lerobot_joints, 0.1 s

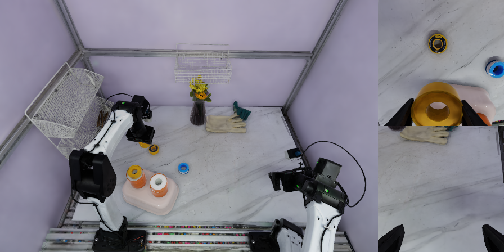R joints -31 39 43 -55 -27 -31, 207 -333 191, 69 12 -71, 17 -99 0, 95. L joints -10 103 97 -74 0 2, 366 240 179, 17 -4 -99, -20 -98 0, 54. Camera -139 36 880, 65 0 -76, 1 -100 0
{"right_j1.pos": -31.2, "right_j2.pos": 39.3, "right_j3.pos": 42.6, "right_j4.pos": -55.4, "right_j5.pos": -27.3, "right_j6.pos": -31.2, "right_grip.pos": 100, "left_j1.pos": -9.9, "left_j2.pos": 102.6, "left_j3.pos": 97.1, "left_j4.pos": -74.0, "left_j5.pos": -0.1, "left_j6.pos": 1.5, "left_grip.pos": 57}

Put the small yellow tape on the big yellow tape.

{"right_j1.pos": -31.2, "right_j2.pos": 39.3, "right_j3.pos": 42.6, "right_j4.pos": -55.4, "right_j5.pos": -27.3, "right_j6.pos": -31.2, "right_grip.pos": 100, "left_j1.pos": -10.7, "left_j2.pos": 85.1, "left_j3.pos": 84.2, "left_j4.pos": -77.5, "left_j5.pos": -0.2, "left_j6.pos": 0.5, "left_grip.pos": 45}
